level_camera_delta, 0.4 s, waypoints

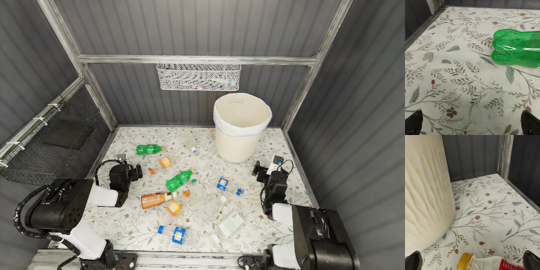R 308 689 431, 24 27 93, 96 8 -27, 92. L -396 756 468, -25 44 87, 97 8 24, 92. Camera 809, -1 74 68, 100 1 0

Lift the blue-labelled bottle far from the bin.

R472465477501497524474 L519458478483510509481
